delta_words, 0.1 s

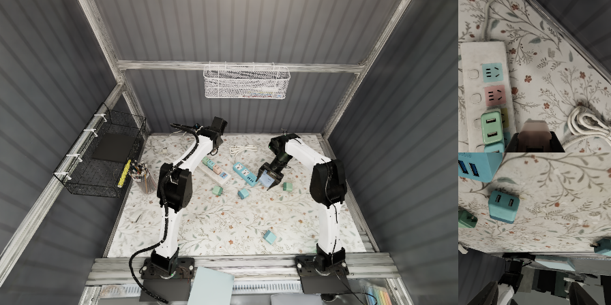R 168 766 433, -51 76 -42, 77 18 -61, 62. L -91 725 637, -19 79 58, 74 -27 62, 25. Camera 887, 1 78 63, 100 -1 0

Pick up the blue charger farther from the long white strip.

R right 2 near 17 tipaway 4 ccw 7 tipright 1 open 1 L left 45 down 3 away 11 tipnear 4 ccw 5 tipleft 7 close 25
